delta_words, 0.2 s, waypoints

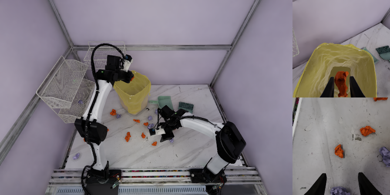R 93 815 335, -39 91 -13, -29 1 96, 51. L -97 556 630, 42 60 68, 86 0 -52, 22. Camera 904, 0 78 63, 100 0 0

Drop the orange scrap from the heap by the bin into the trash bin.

R left 15 down 24 near 13 cw 3 open 1 L open 20
